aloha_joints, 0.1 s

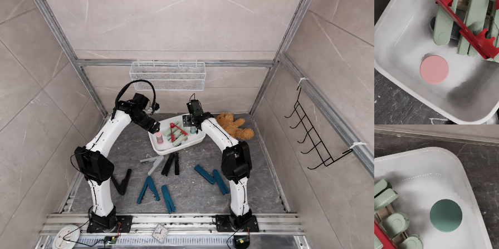R joints 26 118 106 -37 12 13, 517 -104 180, 67 8 -73, 12 -99 0, 91. L joints -18 115 120 -71 6 14, 439 137 215, 34 -22 -91, -56 -83 0, 91. Camera -114 -56 884, 65 -1 -76, -1 -100 1
[-0.322, 2.011, 2.093, -1.245, 0.103, 0.250, 0.99, 0.455, 2.062, 1.851, -0.638, 0.216, 0.232, 0.99]

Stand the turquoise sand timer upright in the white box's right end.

[-0.322, 2.011, 2.093, -1.245, 0.103, 0.250, 1.00, 0.464, 1.984, 1.825, -0.709, 0.249, 0.261, 1.00]
